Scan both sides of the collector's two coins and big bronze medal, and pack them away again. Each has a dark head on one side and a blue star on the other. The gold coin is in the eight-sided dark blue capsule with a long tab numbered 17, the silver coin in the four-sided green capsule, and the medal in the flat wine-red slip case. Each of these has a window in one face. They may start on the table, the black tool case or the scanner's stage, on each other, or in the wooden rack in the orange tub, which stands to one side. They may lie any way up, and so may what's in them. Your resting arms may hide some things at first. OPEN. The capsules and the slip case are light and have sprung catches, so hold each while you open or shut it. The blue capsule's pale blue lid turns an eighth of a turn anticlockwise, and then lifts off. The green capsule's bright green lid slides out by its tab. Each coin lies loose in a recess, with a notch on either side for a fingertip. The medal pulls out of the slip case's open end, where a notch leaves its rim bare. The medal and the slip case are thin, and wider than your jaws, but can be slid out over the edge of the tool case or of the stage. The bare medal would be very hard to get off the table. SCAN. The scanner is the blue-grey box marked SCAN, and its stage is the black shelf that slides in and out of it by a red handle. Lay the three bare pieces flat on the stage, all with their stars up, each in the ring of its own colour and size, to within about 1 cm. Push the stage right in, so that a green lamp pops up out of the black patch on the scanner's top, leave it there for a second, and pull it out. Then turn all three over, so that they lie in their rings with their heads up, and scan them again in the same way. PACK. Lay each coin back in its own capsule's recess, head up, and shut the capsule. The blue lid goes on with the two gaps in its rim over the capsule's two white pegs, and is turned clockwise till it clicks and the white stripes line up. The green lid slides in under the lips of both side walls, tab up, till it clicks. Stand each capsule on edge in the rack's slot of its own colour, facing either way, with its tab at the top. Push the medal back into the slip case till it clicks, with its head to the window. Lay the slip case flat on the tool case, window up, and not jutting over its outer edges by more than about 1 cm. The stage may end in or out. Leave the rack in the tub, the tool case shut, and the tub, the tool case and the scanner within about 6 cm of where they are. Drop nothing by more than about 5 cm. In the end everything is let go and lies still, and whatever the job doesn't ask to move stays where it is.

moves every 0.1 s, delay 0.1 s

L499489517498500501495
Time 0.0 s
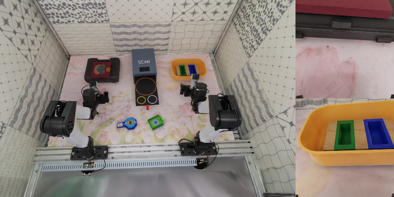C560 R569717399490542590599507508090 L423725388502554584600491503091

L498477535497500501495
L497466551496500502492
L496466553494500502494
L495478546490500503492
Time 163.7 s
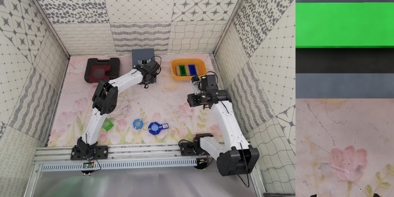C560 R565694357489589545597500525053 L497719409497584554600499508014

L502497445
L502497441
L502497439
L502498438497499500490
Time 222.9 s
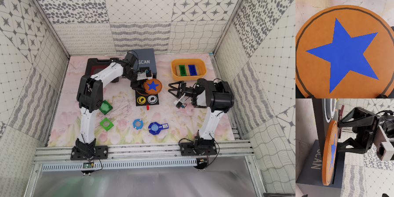C560 R534708386404506528492401492070 L497713394561579497496500400069

R492509506495501502500 L480467497500494500500
R492508507495501503500 L473465493501489500500
R487508508495500503500 L462465488502482500500
R483508507496500503500 L456459489505477499500
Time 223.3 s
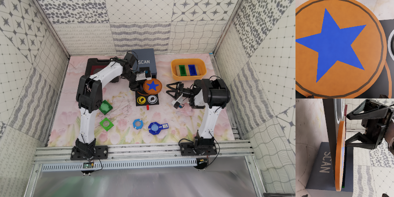C560 R531714388404506528493400500070 L491712388556582494502491400069

R487500505 L468461498508481497500
R486497506 L470464501509480496500
R485496507 L469471500508478497500
R487497506 L472476499506482498500
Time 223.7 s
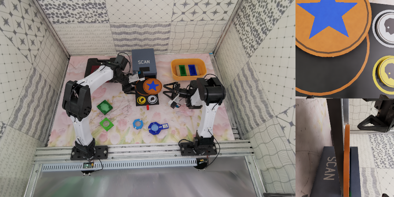C560 R526715389404506527494400501070 L481708382554584504521492403069

R485498506 L470471501507480498500
R485498508 L468469501508478497500
R488498507 L472474499507482497500
R493498504 L468472497507480498500
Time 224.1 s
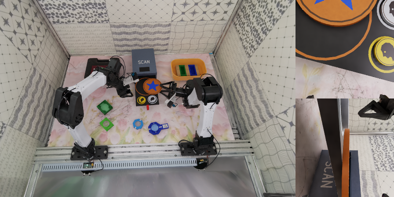C560 R520715390404505526494400500070 L472706377550586513539491408069

R499498502 L466472497508478498500
R500498502 L471477497507482498500
R500499499 L467475496507480499500
R499500497499499501500 L465475496507478499500
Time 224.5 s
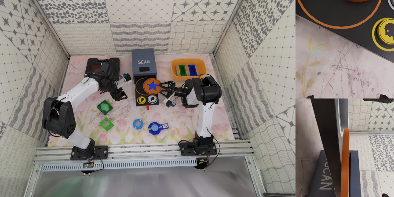C560 R520715391404505527494400501070 L465704374546586522554493416069

R499500497 L470480496506482499500
R499501497 L467478494506480499500
R499500498 L464479492506478500500
R499500498 L469483492505482500500
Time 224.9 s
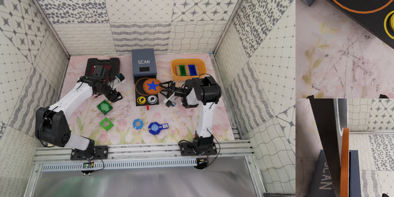C560 R520715391404505527495400501070 L456702370539587530568494427069

R499500498 L466481490505480500500
R499500498 L463482489505478500500
R499500498 L468485490504482500500
R500500498 L465483488504480501500
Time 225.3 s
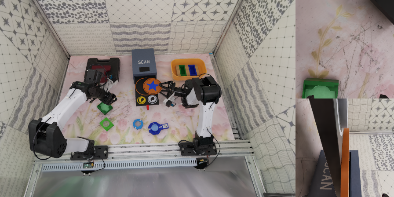C560 R520715391404505527495400502070 L447700365531588536581495441069

R500500498 L463483487504478501500
R500500498 L469486489504482501500
R500500498 L468486488504482501500
R500501498 L470487489504483501500
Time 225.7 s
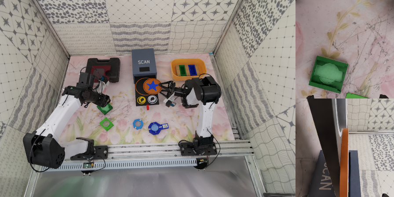C560 R520715391404505527495400501070 L439698361523589540589497455069

L468489488503482501500
L476488491504486501500
L480489492505488501500
L482490493505490501500
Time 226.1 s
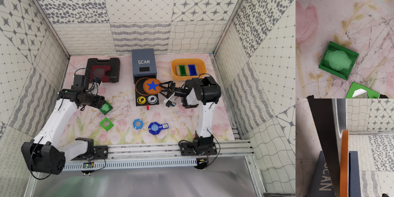C560 R520715391404505527495400501070 L432697357515590541595498469069

L481489493505490500500
L482488495505491500500
L485489496505492500500
L486489496506492501500
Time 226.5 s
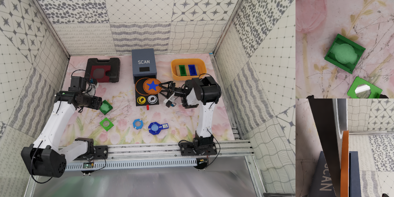C560 R520715391404505527495400502070 L428697355512591541597498476069

L487488496506493501500
L486488496506492501500
L487490497506494500500
L490490499506495500500
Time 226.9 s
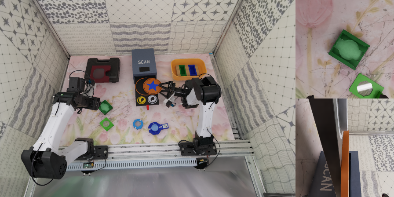C560 R520715391404505527495400502070 L426696354509591541598499480069

L493490500507497500500
L495490501507498500500
L495490501507498500500
L495490501507498500500
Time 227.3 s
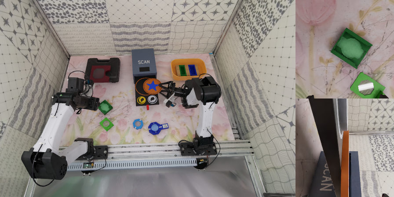C560 R520715391404505527495400502070 L425696353509591542598499482069

L496491502506498500500
L497494503504499500500
L499498504
L499499503
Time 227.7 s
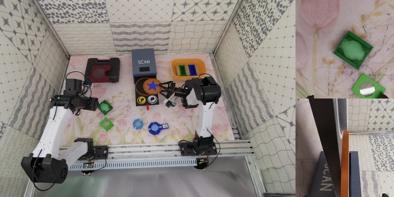C560 R520715391404505527495400502070 L424694353508588546599500483069

L500500502
hold
hold
R500499500500500500460
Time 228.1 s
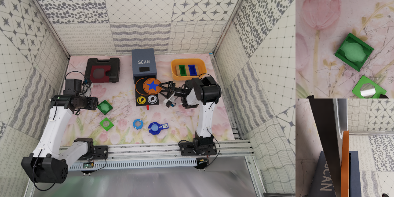C560 R520715391404505527495400502070 L424694354508588547599500484069

R500497500500500500460
R500496500500500500460
R500495500500500500469
R500494500500500500478
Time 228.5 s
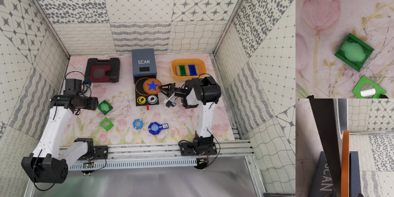C560 R520714390404505526495400500006 L424694354508588547599500484069

R500494500499500500495
R500495500499500500495
R500494500499500500495
R500494500
R500494500
R500494500
R500494500
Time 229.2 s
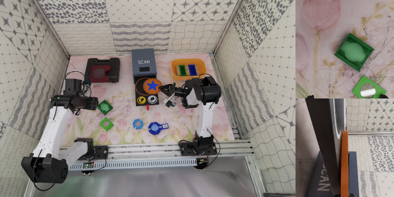C560 R520714390404505526495400500006 L424694354508588547599500484069

R500495500
R500495500
R500496501
R500496501
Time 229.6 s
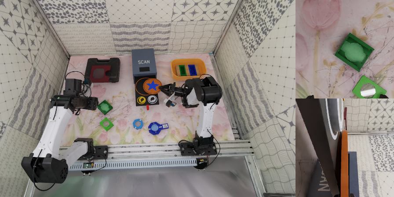C560 R520713390404505526495400503006 L424694354508588547599500483069

R500497501
R500497501
R500497501
R500497501
R500497501
R500497501
R500497501
R500497501
R500497501
R500497501
R500497501
R500497501
R500497501
R500498501
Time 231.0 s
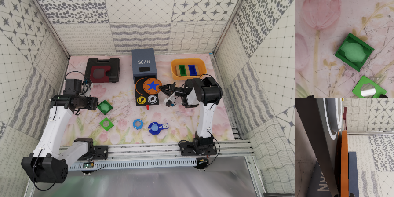C560 R520713390404505526495400502006 L424694354508588547599500483069

hold
hold
R500481500
R500462500
